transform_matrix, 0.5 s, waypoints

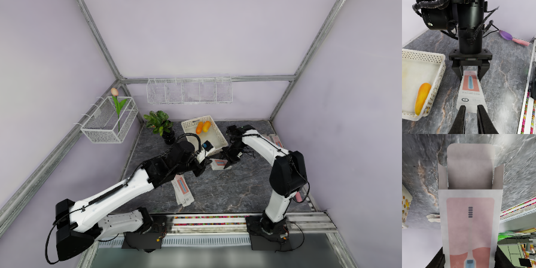R 274 -96 135, -30 47 -83, -86 -50 2, 47. L 226 -8 267, 42 -72 -55, -86 -51 1, 12. Camera -47 22 791, 64 1 -77, 1 -100 0
right matrix: 0.409 -0.864 -0.295 0.274 -0.727 -0.504 0.466 -0.096 -0.551 0.024 -0.834 0.135; gripper: 0.047
left matrix: 0.287 -0.862 0.418 0.226 -0.469 -0.507 -0.723 -0.008 0.835 0.012 -0.550 0.267; gripper: 0.012

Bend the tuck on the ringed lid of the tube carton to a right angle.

right matrix: 0.418 -0.861 -0.291 0.274 -0.729 -0.509 0.457 -0.096 -0.542 0.021 -0.840 0.136; gripper: 0.036
left matrix: 0.290 -0.865 0.409 0.223 -0.496 -0.501 -0.709 -0.006 0.819 0.004 -0.574 0.261; gripper: 0.011
